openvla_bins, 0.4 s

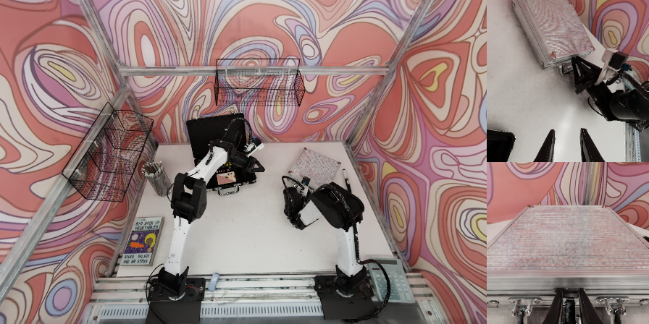R 300 118 999, 54 -51 67, 84 41 -36, 18. L 76 29 931, 83 37 41, 35 23 -91, 26. Camera 892, 0 -64 -77

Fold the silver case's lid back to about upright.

133 95 97 112 122 131 35 128 128 128 128 128 128 71
